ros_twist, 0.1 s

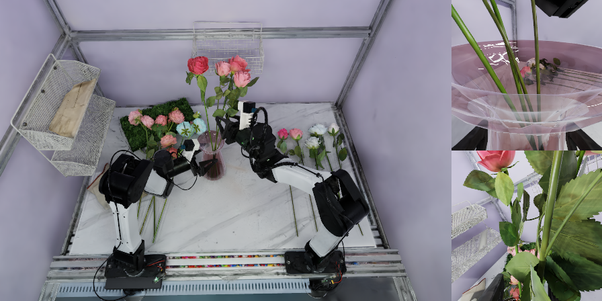R 413 -3 293, 77 64 2, 59 -69 -43, 41. L 371 51 142, 42 -91 0, -91 -42 1, 74. Camera -194 -6 994, 56 0 -83, -2 -100 -1

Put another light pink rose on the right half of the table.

right_twist: {linear: {x: 0.000, y: 0.000, z: 0.000}, angular: {x: 0.00, y: 0.00, z: 0.00}}
right_gripper: {position: 0.020}
left_twist: {linear: {x: 0.000, y: 0.000, z: 0.000}, angular: {x: 0.00, y: 0.00, z: 0.00}}
left_gripper: {position: 0.066}
